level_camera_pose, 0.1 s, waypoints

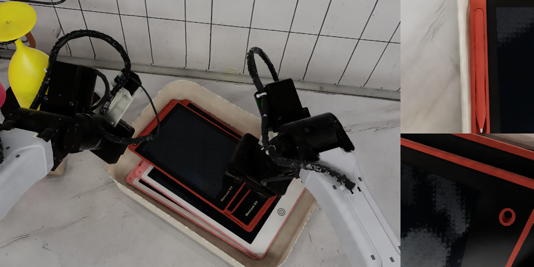R 79 714 329, -38 91 17, 83 42 -37, 43. L -134 690 403, 34 82 46, 81 -1 -59, 3. Camera 766, 1 86 51, 100 -1 0
R520678332462591517583542463043 L466672351534582546581499441003

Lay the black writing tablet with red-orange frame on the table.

R516676335460589524585545472044 L466672351535582546581499441000
